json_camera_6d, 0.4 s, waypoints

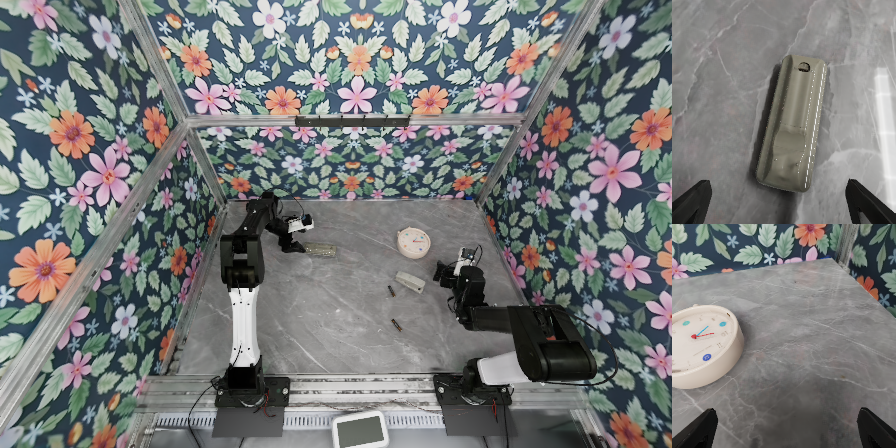R 405 146 943, 18 -42 89, 98 18 -11, 95. L -129 62 1045, 64 43 63, 8 78 -62, 91. Camera 901, 0 -64 -77
{"right": {"position": [0.405, 0.146, 0.943], "rotation": [0.114, -0.889, -0.444, 0.977, 0.181, -0.112], "gripper": 0.095}, "left": {"position": [-0.129, 0.062, 1.045], "rotation": [0.761, -0.450, -0.468, 0.080, 0.780, -0.620], "gripper": 0.091}}

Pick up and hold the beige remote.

{"right": {"position": [0.405, 0.146, 0.943], "rotation": [0.114, -0.889, -0.444, 0.977, 0.181, -0.112], "gripper": 0.095}, "left": {"position": [-0.111, 0.067, 1.042], "rotation": [0.666, -0.446, -0.598, -0.079, 0.755, -0.651], "gripper": 0.090}}
